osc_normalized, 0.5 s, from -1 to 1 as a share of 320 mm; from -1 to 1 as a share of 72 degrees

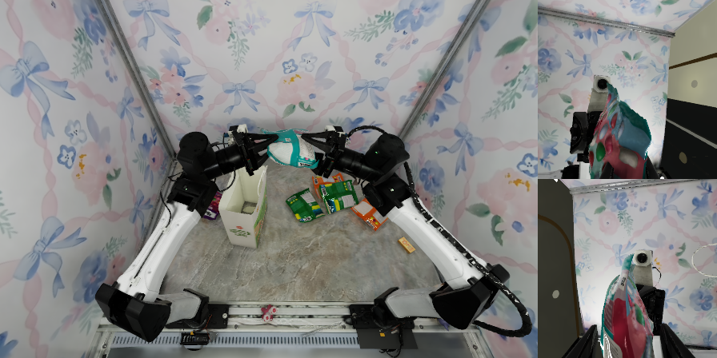R 307 -13 491, 33 93 15, -2 16 -99, 54. L 307 62 505, 38 -91 15, 9 20 98, 21. Camera -116 78 887, 62 -1 -78, 0 -100 1

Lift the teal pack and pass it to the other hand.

[0.004, -0.001, 0.000, -0.004, -0.001, 0.001, 0.50, -0.001, -0.001, 0.002, 0.000, -0.001, -0.001, 0.61]
